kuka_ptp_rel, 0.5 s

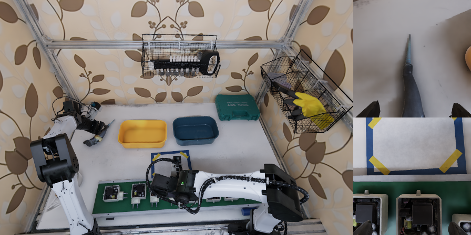R joints 72 97 68 -48 26 73, 178 0 110, 48 7 -87, -5 -99 -10, 78. L joints 15 127 102 -36 25 37, 535 373 89, 53 -30 -80, -48 -88 1, 75. Camera -107 30 867, 65 -7 -76, -9 -100 2

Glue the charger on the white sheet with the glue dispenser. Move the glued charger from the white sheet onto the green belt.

R: PTP_REL {A1 3.24, A2 3.04, A3 11.46, A4 -14.50, A5 0.10, A6 3.38}
R: GRIP(94.8)
L: GRIP(75.1)
